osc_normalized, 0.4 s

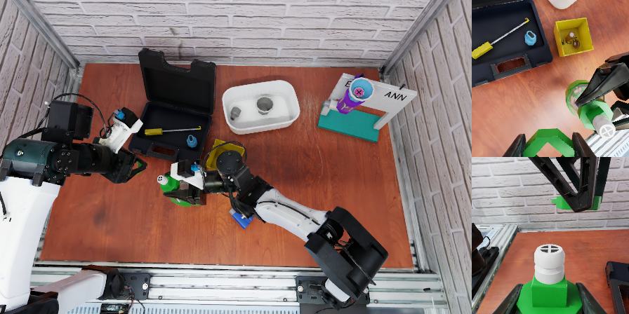R 250 136 196, -4 99 -16, 100 3 -5, 44. L 288 209 258, 27 -40 -88, -51 -83 22, 42. Camera 67 -30 911, 34 0 -94, 2 -100 1

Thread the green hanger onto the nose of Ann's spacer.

[0.000, 0.000, 0.000, 0.000, 0.000, 0.000, 1.00, -0.074, -0.154, 0.026, -0.046, -0.016, -0.144, 1.00]
